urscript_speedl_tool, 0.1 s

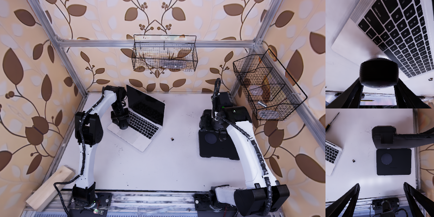R 234 638 404, 5 92 39, 99 -1 -11, 90. L -253 813 548, 7 99 -15, 96 -3 26, 57. Camera 888, -1 77 63, 100 1 0

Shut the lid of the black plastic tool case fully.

speedl(in_tool([0.000, 0.000, 0.000, 0.00, 0.00, 0.00]), a=5) # right
rq_move(7) # right
speedl(in_tool([-0.002, -0.003, -0.004, 0.01, -0.02, -0.01]), a=5) # left
rq_move(210) # left
